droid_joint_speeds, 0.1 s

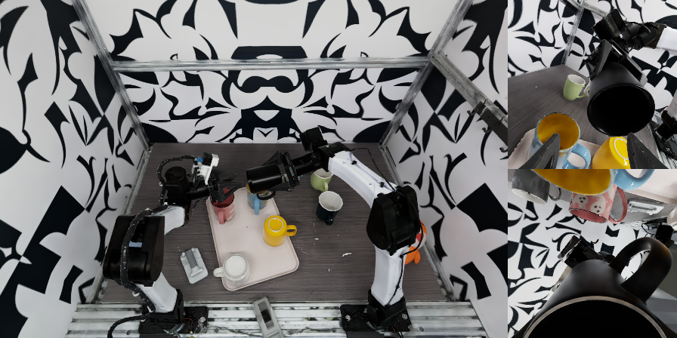R joints 23 117 102 -46 -68 105, 368 14 238, -17 93 -32, -92 -27 -29, 80. L joints -3 96 44 52 69 -23, 367 123 221, 29 -96 -2, -87 -27 41, 67. Camera -119 64 893, 62 -1 -78, -1 -100 0

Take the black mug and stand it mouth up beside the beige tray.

[0.00, 0.00, 0.00, 0.00, 0.00, 0.00, 0.38, 0.00, 0.00, 0.00, 0.00, 0.00, 0.00, 0.28]
